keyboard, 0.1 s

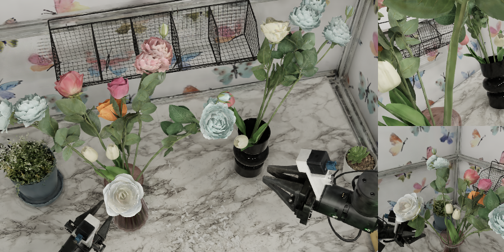R 151 886 520, -89 4 46, 46 0 89, 20. L -193 1190 608, 56 -19 81, 82 29 -50, 34. Camera 1460, 0 81 58, 100 0 0

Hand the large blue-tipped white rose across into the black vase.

L> d1 f3 s1 x1
